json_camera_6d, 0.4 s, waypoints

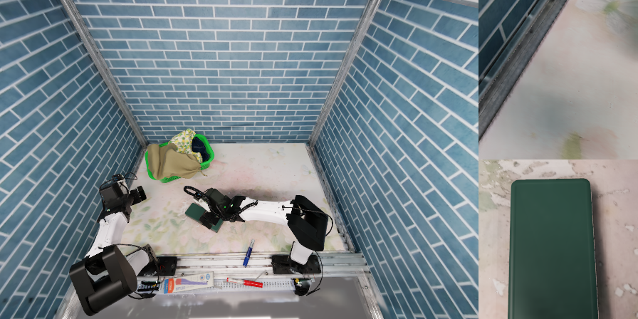R -144 239 808, -56 28 78, 47 -67 57, 94. L -514 161 835, -35 -13 93, 90 -32 29, 94. Camera 879, 1 -65 -76
{"right": {"position": [-0.144, 0.239, 0.808], "rotation": [-0.683, -0.690, -0.240, 0.473, -0.668, 0.575], "gripper": 0.094}, "left": {"position": [-0.514, 0.161, 0.835], "rotation": [-0.261, -0.937, -0.232, 0.901, -0.323, 0.289], "gripper": 0.094}}

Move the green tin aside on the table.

{"right": {"position": [-0.172, 0.285, 0.880], "rotation": [-0.685, -0.685, -0.248, 0.465, -0.674, 0.574], "gripper": 0.094}, "left": {"position": [-0.514, 0.161, 0.836], "rotation": [-0.261, -0.937, -0.231, 0.901, -0.323, 0.291], "gripper": 0.094}}
